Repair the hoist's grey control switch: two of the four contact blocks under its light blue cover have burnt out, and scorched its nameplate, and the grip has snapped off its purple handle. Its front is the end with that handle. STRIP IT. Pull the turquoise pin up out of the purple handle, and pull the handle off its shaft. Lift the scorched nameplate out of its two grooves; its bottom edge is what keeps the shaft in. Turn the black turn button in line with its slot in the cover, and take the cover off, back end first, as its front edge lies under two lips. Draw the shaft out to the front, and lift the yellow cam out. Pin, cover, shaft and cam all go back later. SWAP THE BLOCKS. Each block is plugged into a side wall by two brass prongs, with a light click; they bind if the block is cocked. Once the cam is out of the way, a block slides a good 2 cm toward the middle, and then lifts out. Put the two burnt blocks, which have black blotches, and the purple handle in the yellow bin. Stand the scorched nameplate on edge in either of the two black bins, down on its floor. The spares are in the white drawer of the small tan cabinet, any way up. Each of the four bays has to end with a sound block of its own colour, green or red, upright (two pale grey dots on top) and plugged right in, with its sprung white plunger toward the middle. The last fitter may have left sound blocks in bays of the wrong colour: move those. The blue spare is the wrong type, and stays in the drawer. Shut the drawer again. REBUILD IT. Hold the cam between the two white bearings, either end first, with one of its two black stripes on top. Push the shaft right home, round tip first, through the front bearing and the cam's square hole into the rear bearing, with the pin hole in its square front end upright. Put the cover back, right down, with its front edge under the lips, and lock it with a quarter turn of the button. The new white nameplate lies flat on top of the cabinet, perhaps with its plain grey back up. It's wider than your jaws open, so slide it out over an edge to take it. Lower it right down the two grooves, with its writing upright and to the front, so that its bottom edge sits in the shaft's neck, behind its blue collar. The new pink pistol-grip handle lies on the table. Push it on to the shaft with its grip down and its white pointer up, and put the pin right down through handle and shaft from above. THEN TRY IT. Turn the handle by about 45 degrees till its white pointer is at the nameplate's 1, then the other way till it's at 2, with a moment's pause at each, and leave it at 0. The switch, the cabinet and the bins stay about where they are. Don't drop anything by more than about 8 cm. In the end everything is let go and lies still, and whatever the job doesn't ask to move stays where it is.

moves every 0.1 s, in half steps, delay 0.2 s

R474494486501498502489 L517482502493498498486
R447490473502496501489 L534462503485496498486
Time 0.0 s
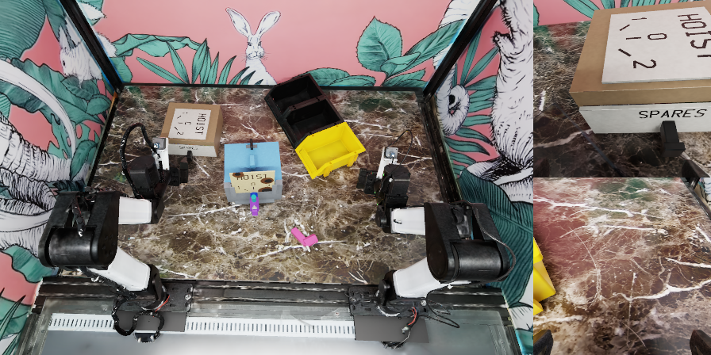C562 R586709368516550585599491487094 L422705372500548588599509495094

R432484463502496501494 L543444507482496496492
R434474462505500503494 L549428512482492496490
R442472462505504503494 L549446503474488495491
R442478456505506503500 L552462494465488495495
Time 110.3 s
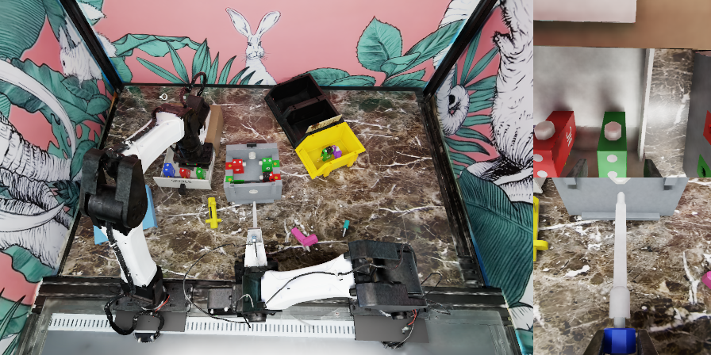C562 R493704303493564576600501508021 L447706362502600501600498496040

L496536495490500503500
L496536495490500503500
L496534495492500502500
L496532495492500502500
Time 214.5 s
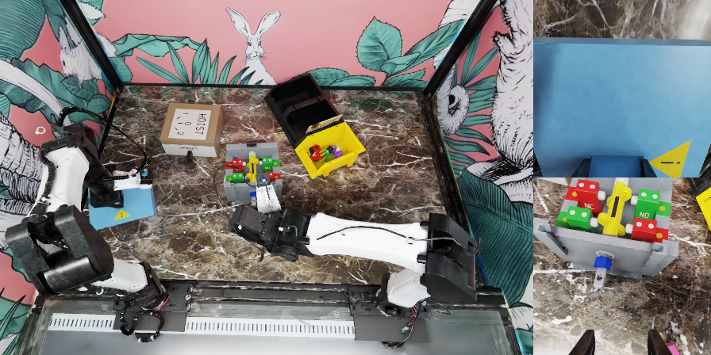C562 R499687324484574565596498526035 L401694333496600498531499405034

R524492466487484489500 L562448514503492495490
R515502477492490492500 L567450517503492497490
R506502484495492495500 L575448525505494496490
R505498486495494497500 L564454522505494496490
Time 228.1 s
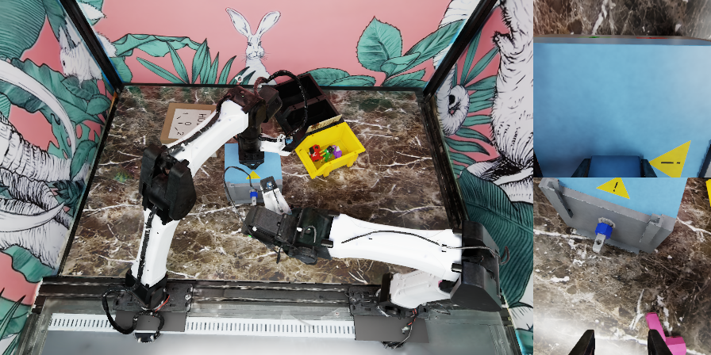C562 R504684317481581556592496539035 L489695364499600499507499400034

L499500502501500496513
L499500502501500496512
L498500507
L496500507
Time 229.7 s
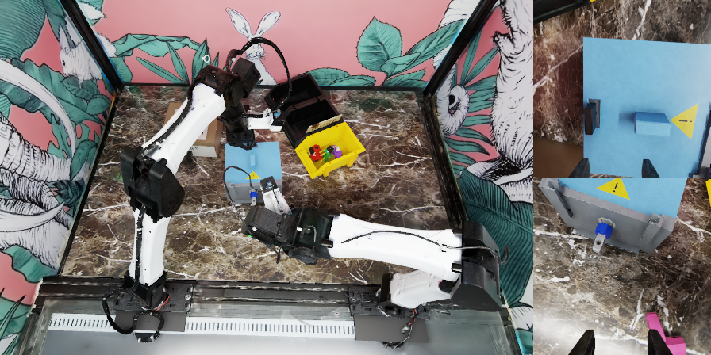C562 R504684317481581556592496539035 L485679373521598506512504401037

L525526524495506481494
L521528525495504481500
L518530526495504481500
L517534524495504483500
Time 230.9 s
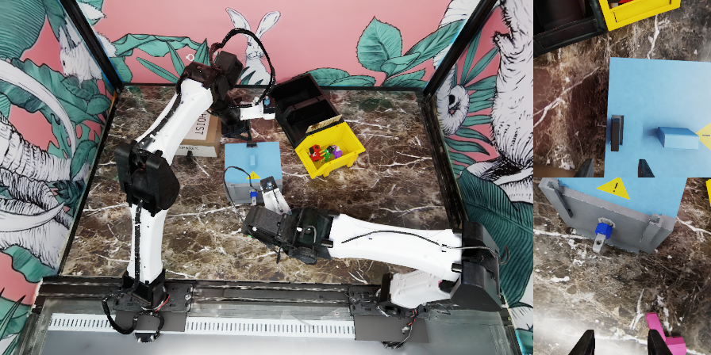C562 R504684317481581556592496539035 L486681379537593505511500401031

L512516507
L510510506
L505502503
L502498501
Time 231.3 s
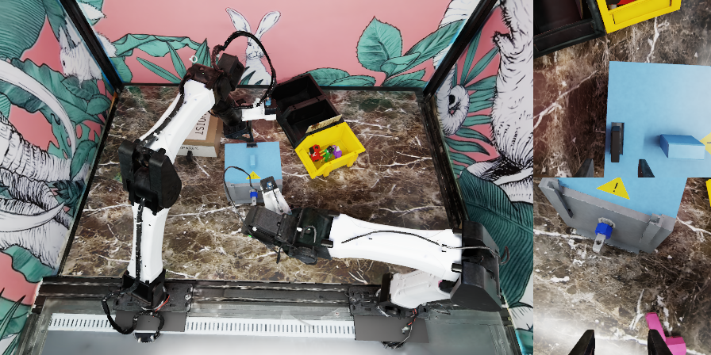C562 R504684317481581556592496539035 L487684380539592503510498401031

L500496500
hold
hold
L502514501
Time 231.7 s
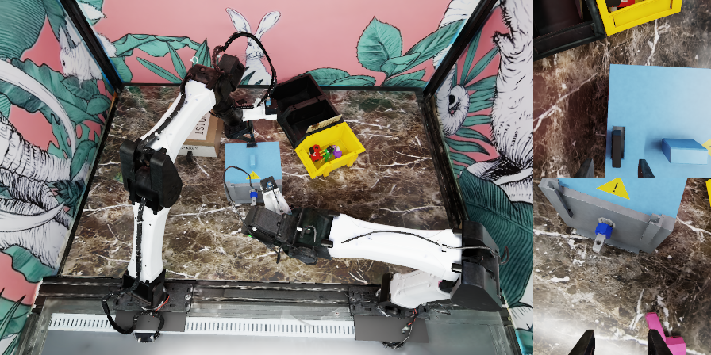C562 R504684317481581556592495539035 L488685380540592502510498401031

L504528505502498501500
L503532503
L502532499
L500524500
L500516500
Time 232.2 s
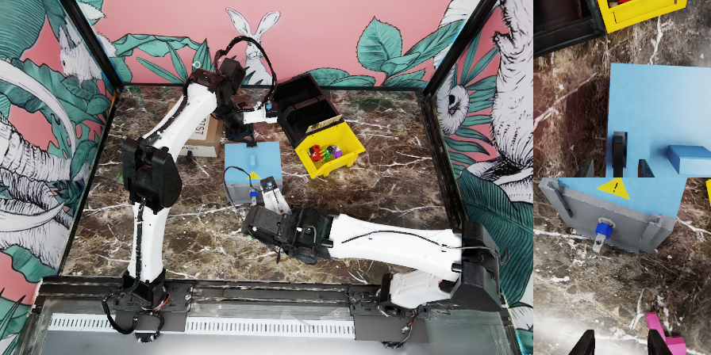C562 R504684317481581556592495539035 L488689381540592502510498401031

L498512499
L498506499
L497508497
L496502495
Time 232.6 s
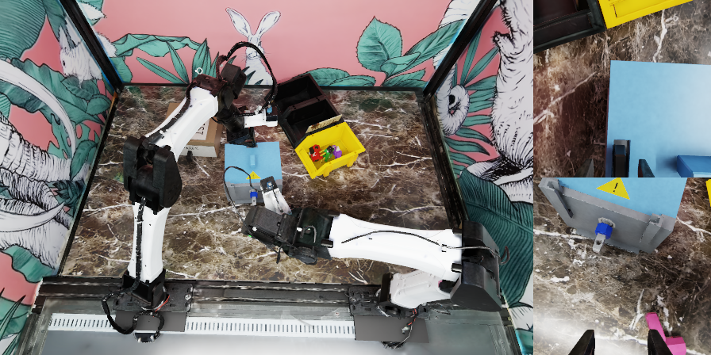C562 R504684317481581556592495539035 L488693381540592502510498401031

L496498495
L496498495502496501500
L496496493
L496492493
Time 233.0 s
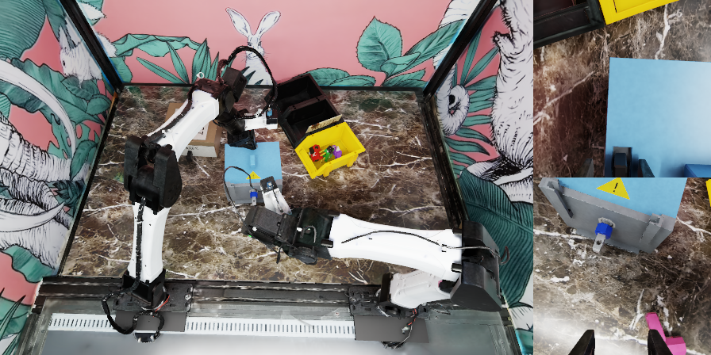C562 R504684317481581556592495539035 L489696381540592502510498401031

L496492493
L496492493
L496492493
L496492493
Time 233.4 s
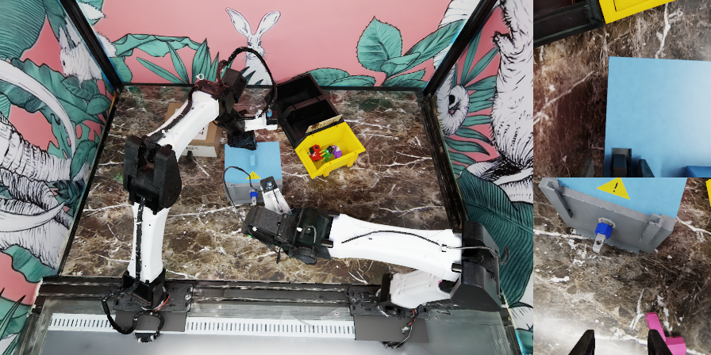C562 R504684317481581556592495539035 L489696381540592502510498401031

L494492493
L495492495501498502469
L493492498501498502469
L495492497501500502489
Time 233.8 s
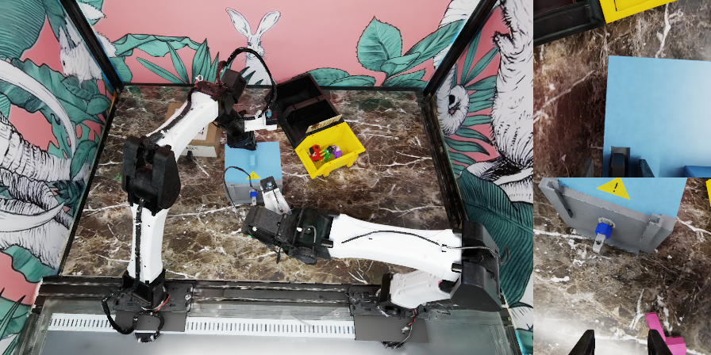C562 R504684317481581556592495539035 L488696381540592503511498401021

L496494499501500502493
L498494499501500502493
L496494499501500502493
L496494499
L496494499
L498494499
L498494499
L498494501
L498494501
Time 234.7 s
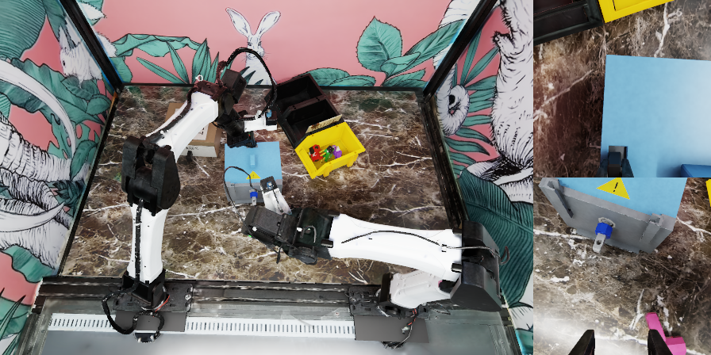C562 R504684317481581556592495539035 L488696380540592503511498401008

L501492502502484499493
L501492502502468499493
L499494502500454500493
L497494505501448498493
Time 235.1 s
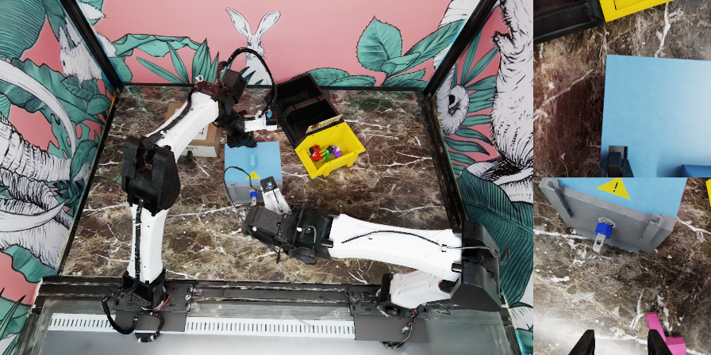C562 R504684317481581556592495539035 L488696380539592504514498401008

L498492507501444498493
L498492507501442498493
L498492507501444498493
L497494505501442498493
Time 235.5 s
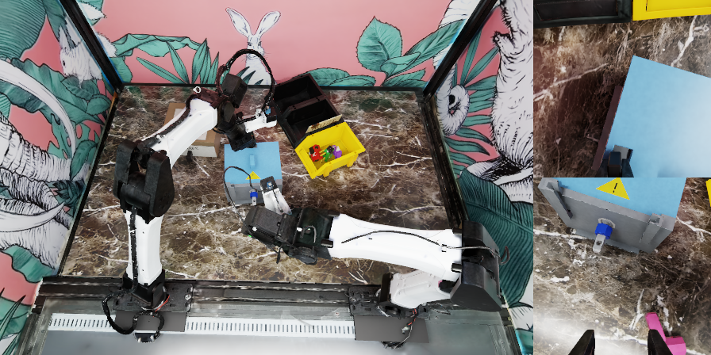C562 R504684317481581556592495539035 L487696380537592513537499407008

L499494504501442496493
L499492504501442496493
L499494504501442498493
L499494504501442498493
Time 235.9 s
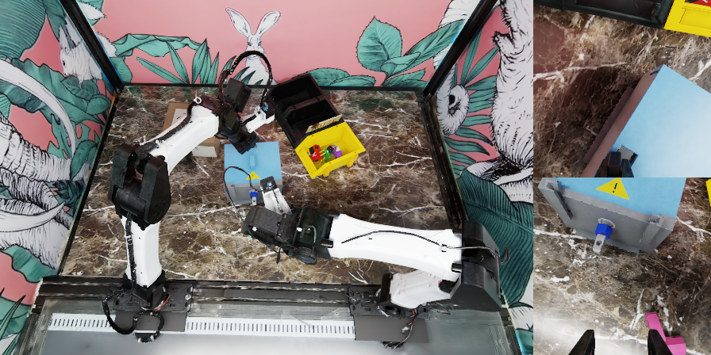C562 R504684317481581556592495539035 L487696380531592523561499421008

L499494504501442498493
L499494504503442495493
L499494504503442495493
L499492504505442496493
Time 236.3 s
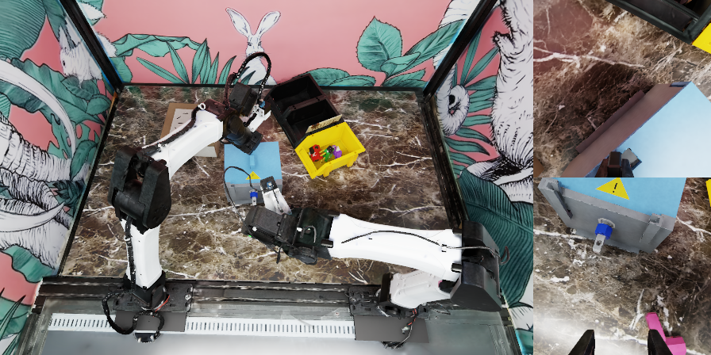C562 R504684317481581556592495539035 L486696380523593530580499441008

L499492504505442496493
L499494504505444496493
L499494504503444497493
L502494506503444497493
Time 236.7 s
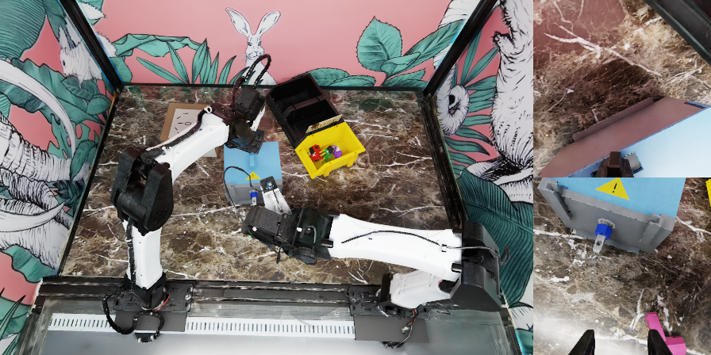C562 R504684317481581556592495539035 L485696379513593536595499469008

L504494507504444499493
L509492510506444498493
L509492510506462498493
L511492511506478498493
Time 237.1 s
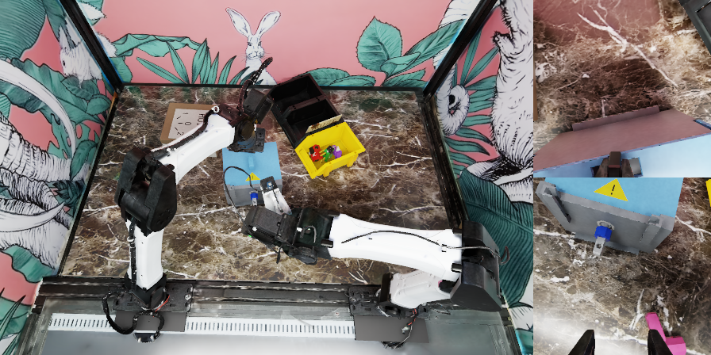C562 R504684317481581556592495539035 L484696378503593537600499493008

L511494511506490500493
L514492513506496500493
L514492513506498500493
L514492513506500500493
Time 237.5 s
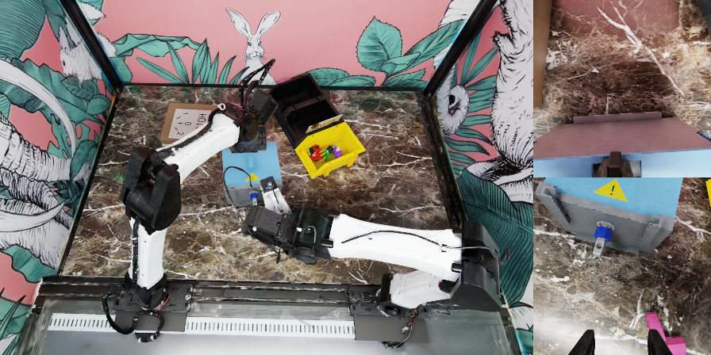C562 R504684317481581556592495539035 L484696378499593537600499506008

L514492513506502500493
L514492513506504500493
L511494511506504500493
L509494510506504500493
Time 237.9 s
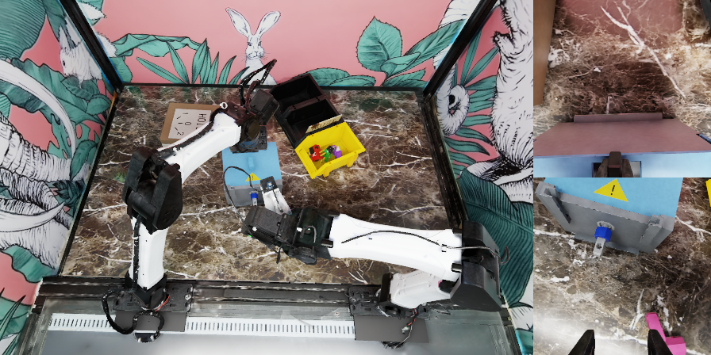C562 R504684317481581556592495539035 L484696378497593537600499509008

L506494509506504500493
L506494509506504500493
L506494507506504500515
L504494507506502500515
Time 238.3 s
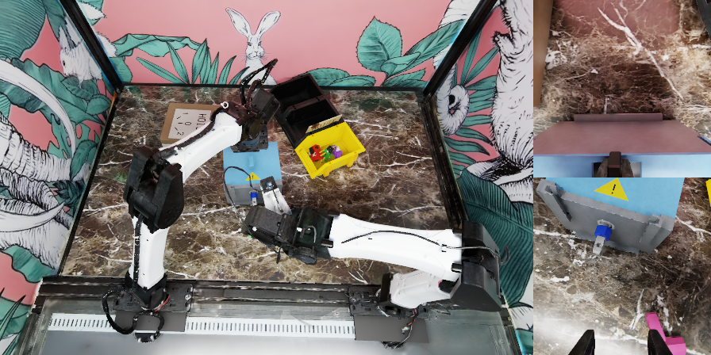C562 R504684317481581556592495539035 L484696378498593537600499508008

L504496505504500499512
L493514496495496495500
L492494494492496494500
L495472491492496494500
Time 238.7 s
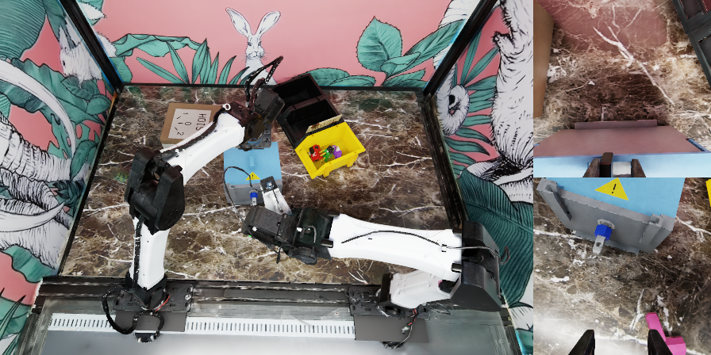C562 R504684317481581556592495539035 L486693380496590544600502504021

L494448491490498494500
L491434490490498494500
L460454496483500498494
L430484502476502502494
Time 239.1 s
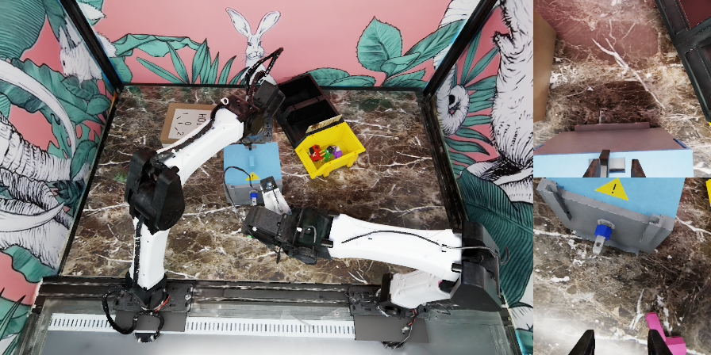C562 R504684317481581556592495539035 L488685382499588547600499504021

L426510502474504505500
L422526509475506507495
L428536511474510505495
L429534519476510502500
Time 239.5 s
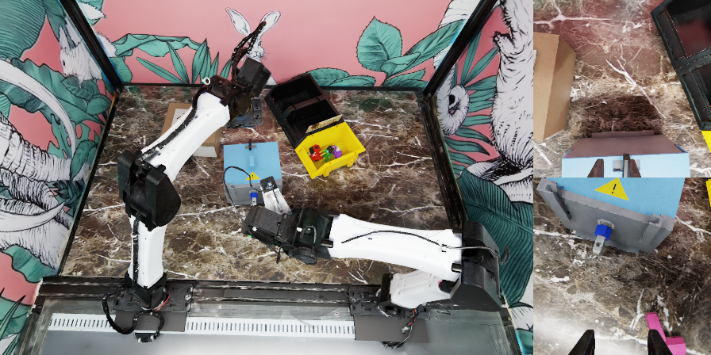C562 R504684317481581556592495539035 L480676387500588547600497505015

L424542527476510502500
L422556532474510503500
L433574527470512504500
L452578513470512504500
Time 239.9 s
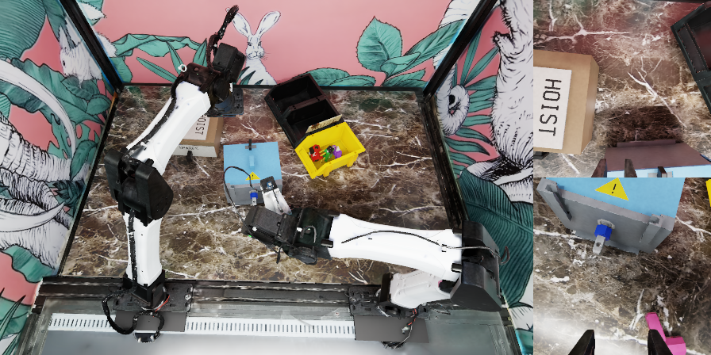C562 R504684317481581556592495539035 L468672393501589546600498503012

L466582505471510502489
L475580499473510499489
L477580500475508499500
L478580502477506498500
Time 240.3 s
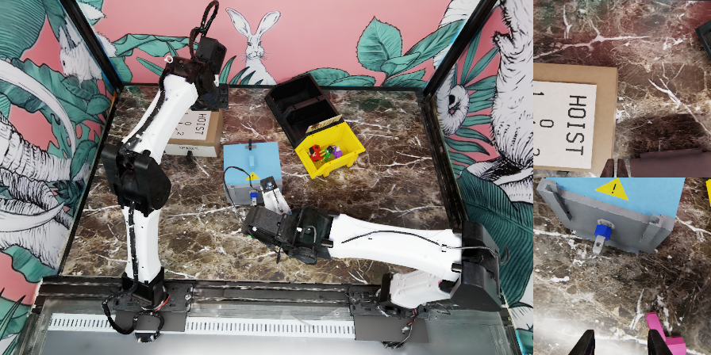C562 R504684317481581556592495539035 L459676398501591542600500498000

L482576501479504498500
L488574501481504497500
L489574499481502497500
L487578499479502498500
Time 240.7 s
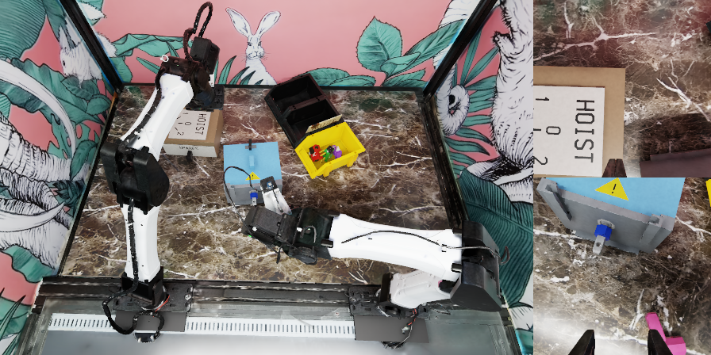C562 R504684317481581556592495539035 L456678400501591541600501496000

L485582498477502498500
L484584496477500498500
L490576494479500498500
L496568493480500495500
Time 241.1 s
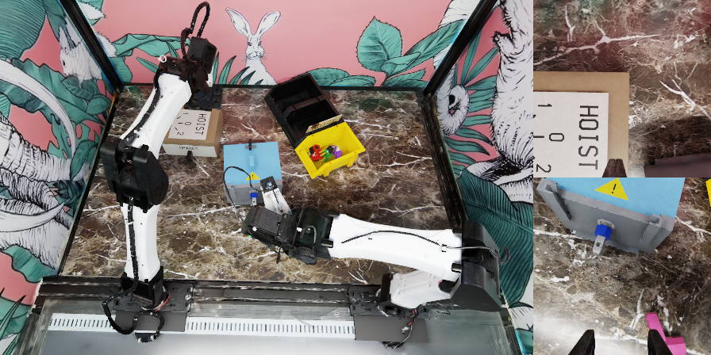C562 R504684317481581556592495539035 L454680401501592540600501495000

L499566490480500495500
L497566488480500495500
L497566488479498498500
L497566488479498498500
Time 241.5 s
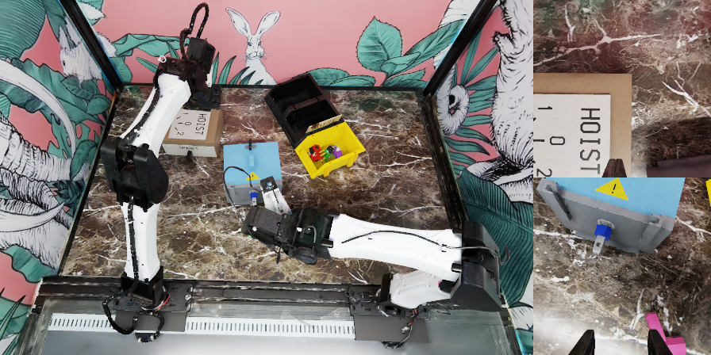C562 R504684317481581556592495539035 L454680402502591540600501494000

L496562486481498497500
L496542486485498498500
L498516486491498498500
L500498494
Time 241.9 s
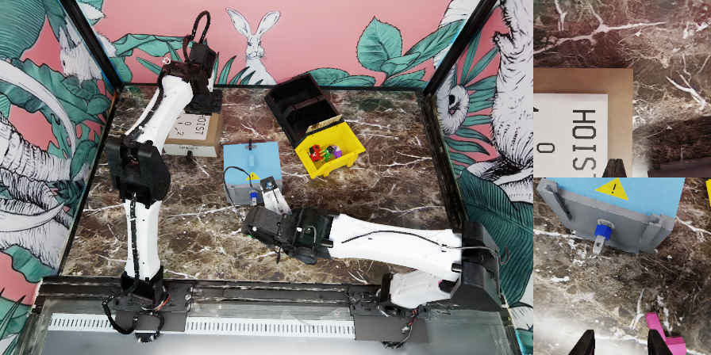C562 R504684317481581556592495539035 L453688401502594533600499494000

L501496496
L500496500
L501494502
L501494502
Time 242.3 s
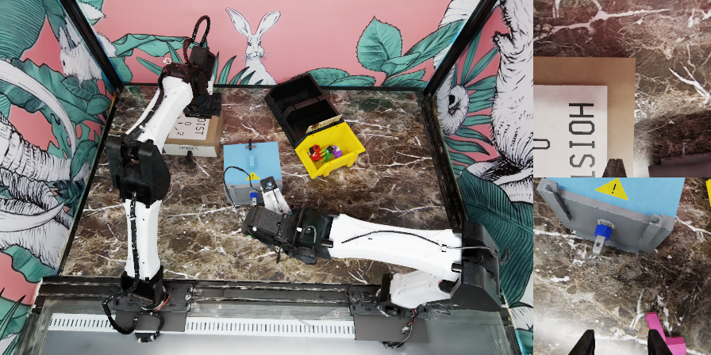C562 R504684317481581556592495539035 L453689400503595531600499495000

L501494502
L501494504
L501494504
L501494504
hold
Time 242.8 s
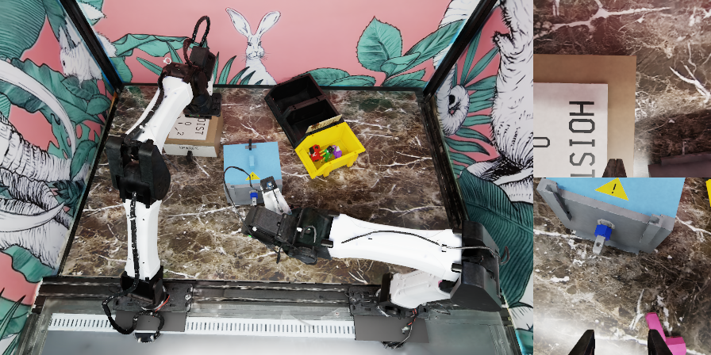C562 R504684317481581556592495539035 L453689400503595531600499495000

hold
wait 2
L502522499
L504544499
L504552499
